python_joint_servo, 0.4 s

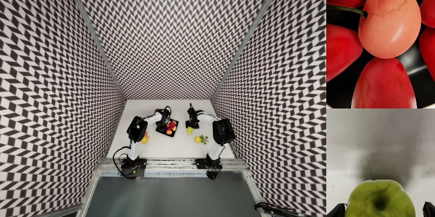R joints 16 103 68 -53 -2 20, 307 -209 43, 0 1 -100, -7 -100 -1, 75. L joints -36 115 83 -57 0 17, 302 82 41, 0 -2 -100, -81 -59 1, 51. Camera -118 59 882, 63 1 -78, 0 -100 -1
right.servo_j([0.283, 1.804, 1.191, -0.932, -0.026, 0.341])
right.gripper.move(0.075)
left.servo_j([-0.623, 2.007, 1.452, -0.996, -0.003, 0.299])
left.gripper.move(0.051)

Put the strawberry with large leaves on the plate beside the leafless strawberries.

right.servo_j([0.293, 1.830, 1.173, -0.903, -0.023, 0.326])
right.gripper.move(0.070)
left.servo_j([-0.635, 2.013, 1.450, -1.005, -0.016, 0.299])
left.gripper.move(0.066)
